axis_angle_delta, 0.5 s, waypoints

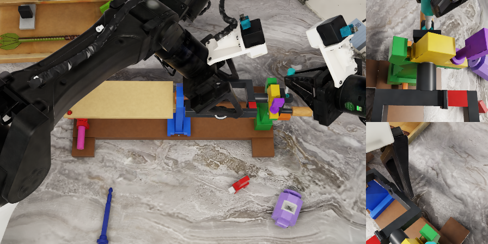R 335 -198 158, 49 67 -55, 66 -70 -26, 10. L 327 -105 122, -26 -71 -65, -93 -1 38, 79. Camera -4 -6 834, 36 -2 -93, 1 -100 3

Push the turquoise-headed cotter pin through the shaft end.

right position: 0.0 -0.2 -0.3; rotation: -0.70 0.71 0.07 1.6; gripper: 0.0
left position: 0.0 0.0 0.0; rotation: 0.35 -0.77 -0.53 0.1; gripper: 3.8
